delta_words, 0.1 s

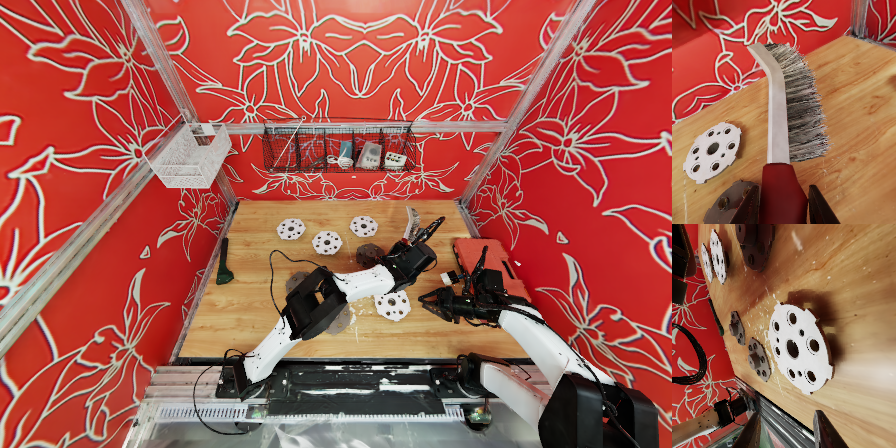R 274 690 258, -74 59 32, 53 81 -25, 36. L 239 657 452, 24 43 87, 87 30 -39, 30. Camera 791, -1 76 64, 100 1 0

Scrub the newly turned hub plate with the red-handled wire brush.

R right 0 open 1 L right 13 down 44 away 19 tipnear 5 ccw 4 tipright 6 close 30
